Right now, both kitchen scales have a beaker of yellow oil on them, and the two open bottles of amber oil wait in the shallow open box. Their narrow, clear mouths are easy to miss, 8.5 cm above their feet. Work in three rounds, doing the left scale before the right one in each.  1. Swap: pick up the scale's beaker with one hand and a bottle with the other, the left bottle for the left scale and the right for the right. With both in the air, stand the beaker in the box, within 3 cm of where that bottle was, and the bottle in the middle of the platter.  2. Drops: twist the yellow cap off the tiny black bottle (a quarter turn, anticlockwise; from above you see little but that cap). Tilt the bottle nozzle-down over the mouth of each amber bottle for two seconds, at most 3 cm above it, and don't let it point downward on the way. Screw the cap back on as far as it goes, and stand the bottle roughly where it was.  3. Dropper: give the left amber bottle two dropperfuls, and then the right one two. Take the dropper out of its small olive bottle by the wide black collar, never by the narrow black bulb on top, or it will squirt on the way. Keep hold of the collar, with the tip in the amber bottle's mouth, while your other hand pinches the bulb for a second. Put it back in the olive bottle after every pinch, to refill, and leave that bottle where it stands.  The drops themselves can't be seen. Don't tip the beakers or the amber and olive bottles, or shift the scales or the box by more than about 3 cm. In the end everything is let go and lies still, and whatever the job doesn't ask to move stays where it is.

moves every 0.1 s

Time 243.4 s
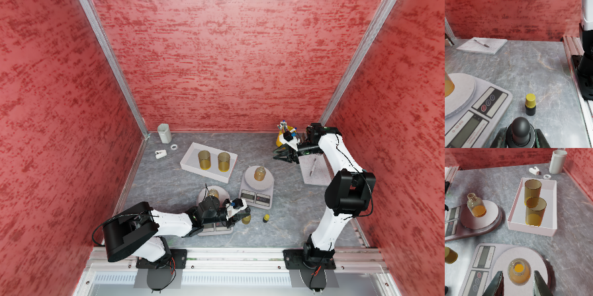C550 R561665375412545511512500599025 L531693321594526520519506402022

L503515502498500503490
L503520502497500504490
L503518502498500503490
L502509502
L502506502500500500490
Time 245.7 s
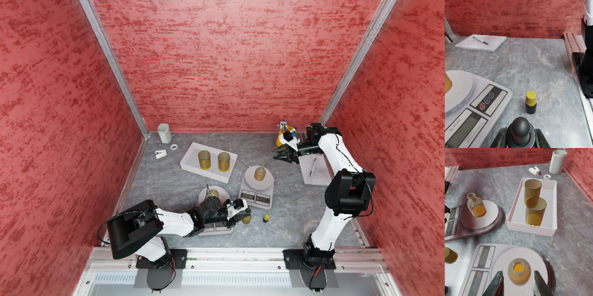C550 R561665375412545511512500599025 L532693322594526520519506402022

L493466496503500494490
R501500500 L493467496504501494490
L499471508503502496490
L505474519502503498490
L511480531501505501490
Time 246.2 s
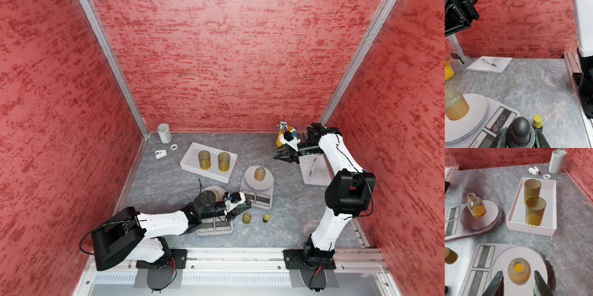C550 R561665375412545511512501599025 L532678326596515522520510403022

L514490533499507503490
R500500499 L515499533497509506490
L510504518497508506490
R501501500 L510502518497508505490
L511500521497509505490
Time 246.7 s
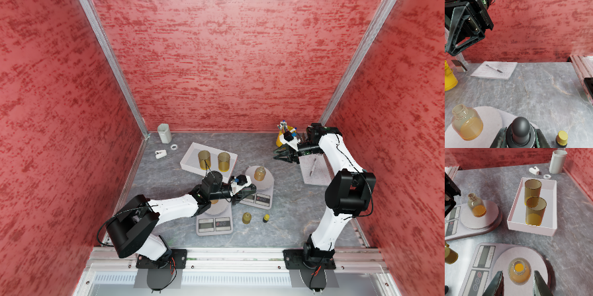C550 R561665375412545511512500599025 L538674339597518516515511402022

L515499532497508505490
L510501523497507505490
L509502519497508505490
L510502521496509506490
L514499531496509506490
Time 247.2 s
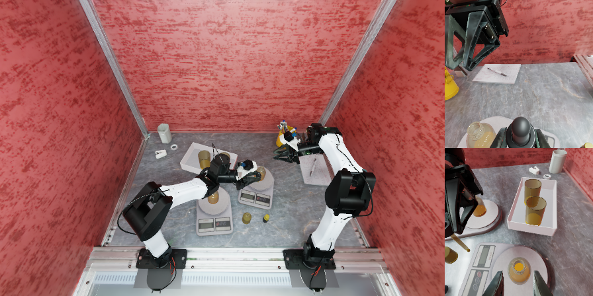C550 R561665375412545511512500599025 L544671353597521510508512401022

L508502522496507505490
R501500500 L508504519495508506490
L509505520495510508490
L513500530495511508490
L506503520495508507490
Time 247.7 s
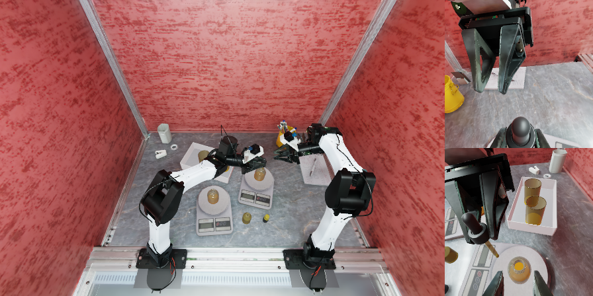C550 R562665375412545511512501599025 L551666367597524503500513401022

R499499499 L503509514494509508490
R498499499 L504514510492509508490
R498500499 L507512514493509507490
R498500499 L501512509493507506490
R496500499 L498516503493506506490
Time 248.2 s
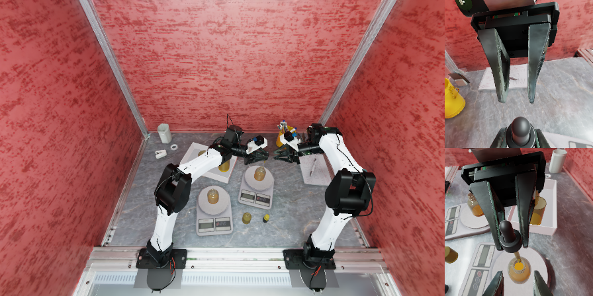C550 R562665375412545511512501599025 L554666374596529496492512401022

R494500500 L498518501494505505490
R493500500 L499518501494505504490
R493500500 L498519500495504503490
R492500499 L496517498495503502490
R492500498 L495515497496502501490
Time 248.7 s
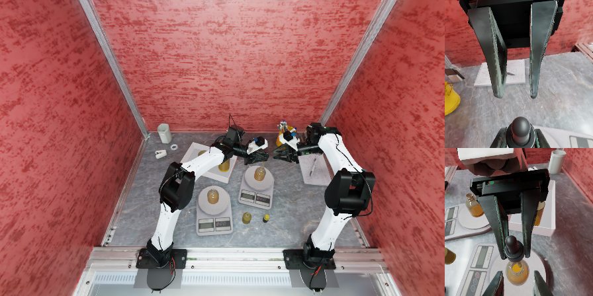C550 R561665376412545511513500599025 L555671376595532493489510401022

R492500498 L496515496496502501490
R492500497 L496518497495502501490
R493499497 L496515497496502501490
R495499496 L496514497496502501490
R496498496 L496514497495502502490
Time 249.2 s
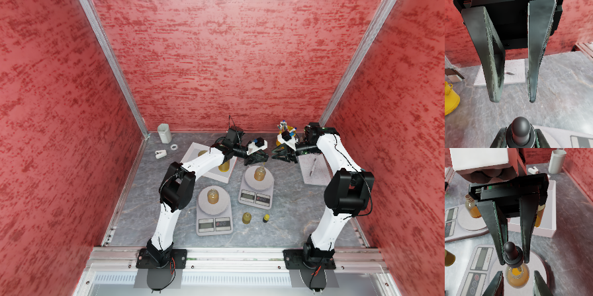C550 R559666376412545511513501599025 L555672376595531493489511401022

R496498496 L496513497495502502490
R496497496 L495513497495502502490
R497496496 L495512496495502502490
R498495497 L496511497495501502490
R499497498 L497509497496501502490
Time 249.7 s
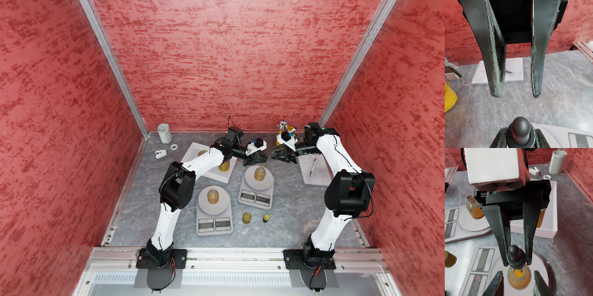C550 R559665375411545511513500599025 L554674375594532491488508401022

L499507497497501501490
L499504498
hold
hold
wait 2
R497505501 L500502501
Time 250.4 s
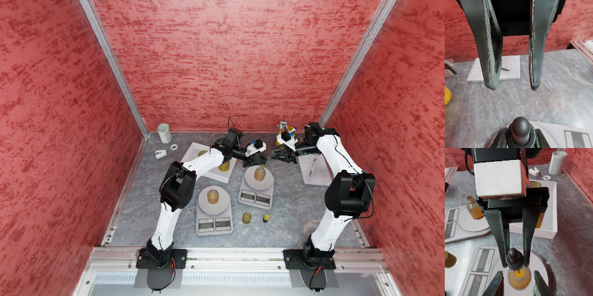C550 R558665375411545511513500599025 L554675375594533490487506401022

R493508501 L501505501499499501490
R490511502 L501509502
R490510503 L502512503498500501490
R491508504 L502514503498500502490
R492506504503500500500 L502512503
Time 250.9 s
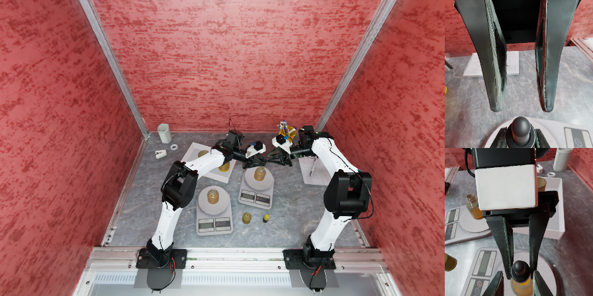C550 R554670374411545509512503599025 L554680375593534489487503401022

R494505505503500500500 L501506502
R495504505503501499500 L501499502
R497505504 L501497501
R497506503 L501497502
R497505503 L501497502
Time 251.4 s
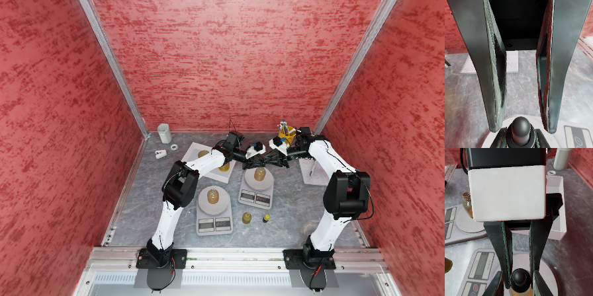C550 R552674375412546509512503599025 L554682375593535488487502401022

R497503504 L501497501
R498500503 L501497502
R499498503 L501497502
R500498502 L501497501
R501498501 L501497501
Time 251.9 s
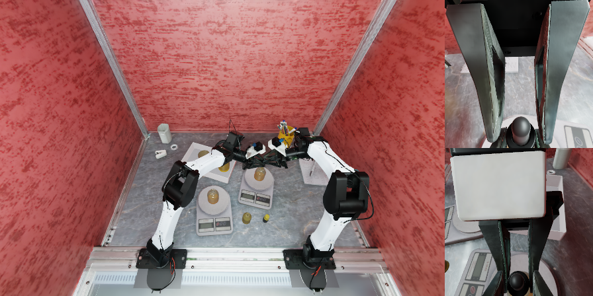C550 R551675376412546510512502599025 L554682375593535488487502401022

R500498501 L501498501
R501498501 L500498501
R500497501 L500498501
hold
hold
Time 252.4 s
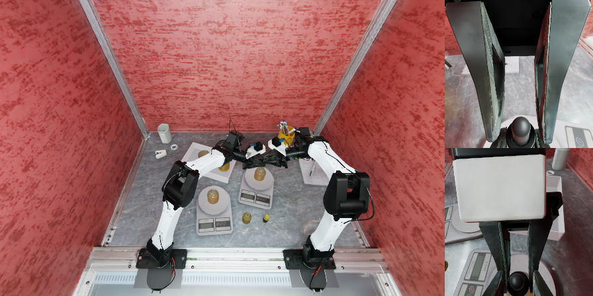C550 R552674376412546511513501599025 L554681375593534489487503401022

hold
hold
R500500500500500501475
R500500500500500501475
R500500501500500500490
R500500500500500501493
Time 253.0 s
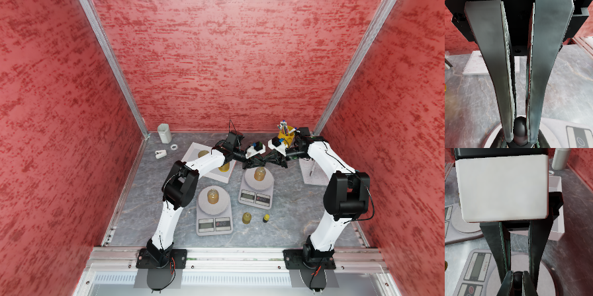C550 R551674376412546511512501599006 L554681375593535489487503401022

R501500500500500501495
R501500500500500500495
R501500500500500500495
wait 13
R500500500499500501521
R500499500499500501521
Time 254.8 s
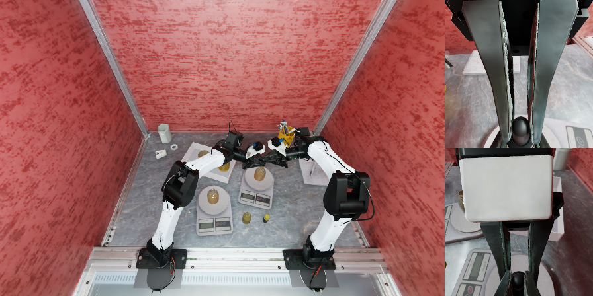C550 R551674376412546511512500599017 L554681375593535489487503401022

R510491499499500501515
R520483499
R525479499 L500491499500499499490
R523483497 L499483498501499498490
R513495494497497501500 L498472497503499496490
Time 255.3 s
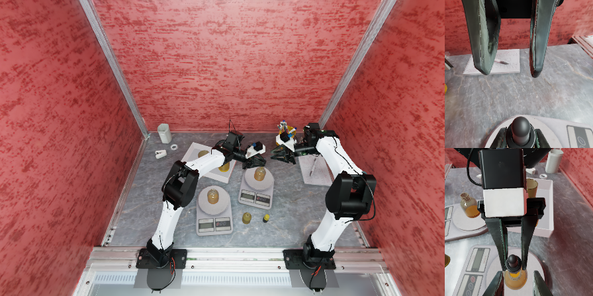C550 R559666376412546514514498599025 L554681375593535489487504401022

R505502495497497501500 L497462496505499495490
R502504497497497501500 L495457490506497494490
R502503499 L492459484505495494490
R502503501 L486476474502491494490
R503503502 L483492467499487495490
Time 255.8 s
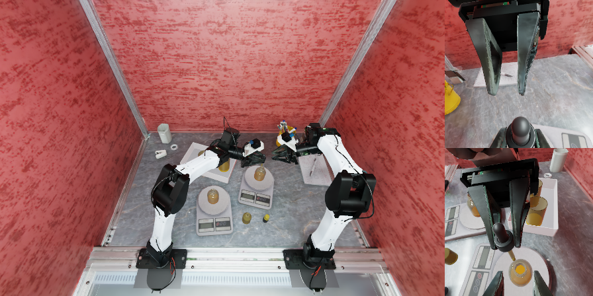C550 R559665374412547511512500599025 L550669370596529495492511401022

R503504502 L486501468498486496490
R503503503 L488501469499487496490
R502503503 L488498471500488495490
R502503503 L486500468500488496490
R502503503 L486501466500489496490
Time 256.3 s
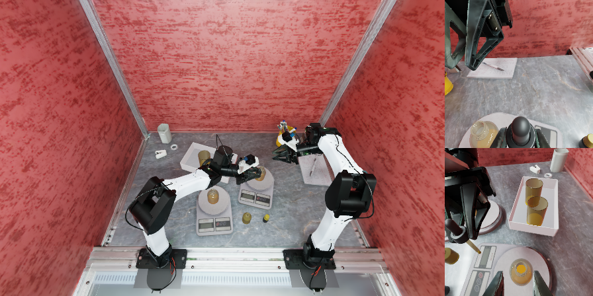C550 R560665374412547511512501599025 L544673354596527505502509400022

R503503504 L486503465500490496490
R503503504 L485505465500491496490
R503504504 L489503478499492497490
R502505503 L489503478499492497490
R502504503 L488504475499491497490
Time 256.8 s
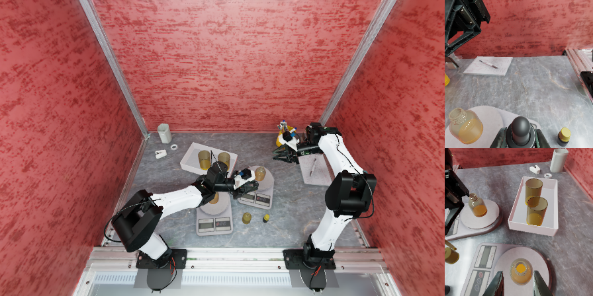C550 R560665374412547511512500599025 L539675340596525510508509401022

R502504503 L484509465498492498490
R502503503 L488506476499493498490
L488506479499492497490
L488509480499491497490
R500498500 L486513474498492498490
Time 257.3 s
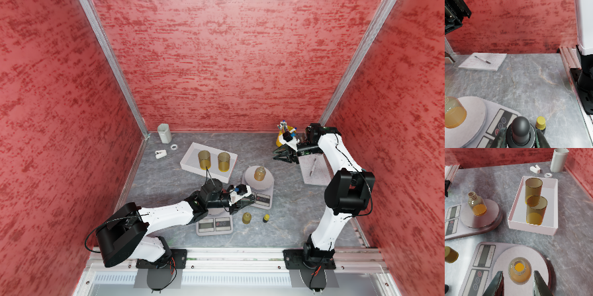C550 R561666375412546510512501599025 L535679327596524514512509401022

L490507484498493498490
R501499500 L492507493499493498490
L493511496499493498490
L492516494498494499490
L493513495498495499490
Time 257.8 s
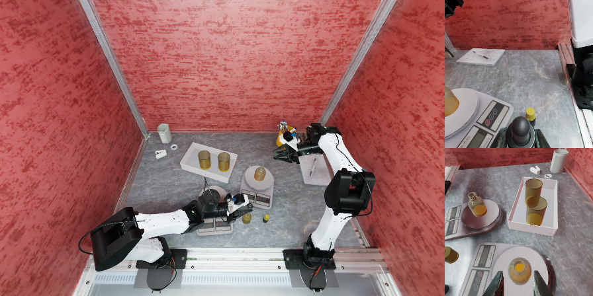C550 R561665375412546510512501599025 L532683321596524517515508401022

L495508499499495498490
L497507501499496498490
L497510501499496498490
L497514501498497499490
L497517500498497500490
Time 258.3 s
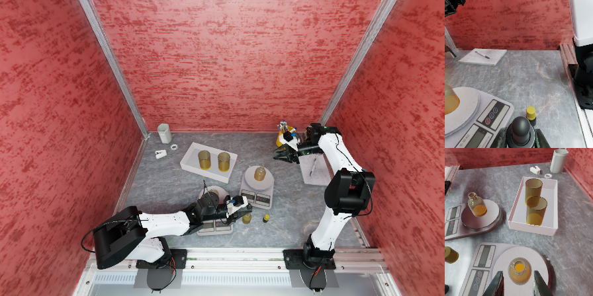C550 R561665375412546510512501599025 L532685321596523518517509402022

L497514500498497500490
L497510500498497499490
L497508500498497499490
L497507500498498500490
L496508500498498500490
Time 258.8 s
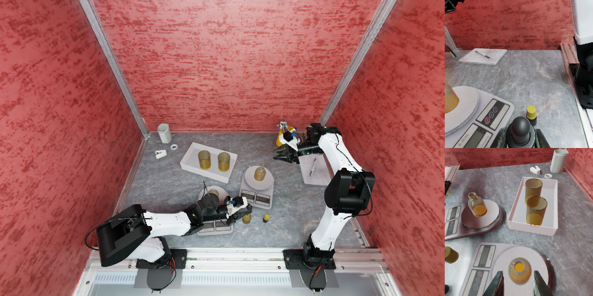C550 R561665375412546510512501599025 L532686322596522519517509402022

L496508499498498501490
L496508499498498501490
L497507500498498501490
L498504500
L499502500
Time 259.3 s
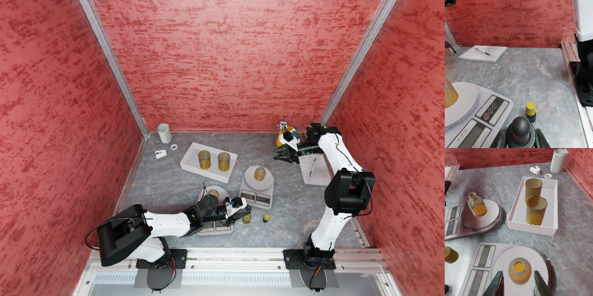C550 R561665375412546510512501599025 L531687321595523520519507402022

hold
hold
hold
L501504500499500501490
L501507500
L501507500
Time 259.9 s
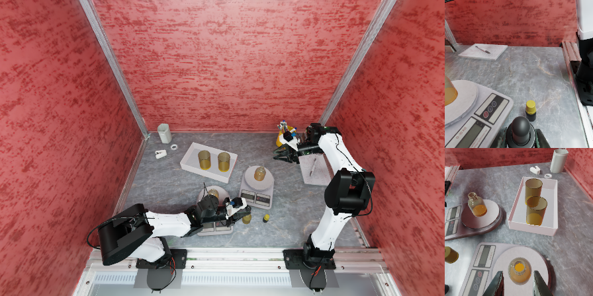C550 R561665375412546510512501599025 L532689321595524520519507402022

L501507501499500502490
L502506501
L502507501
L502505501500500501490
L501501501
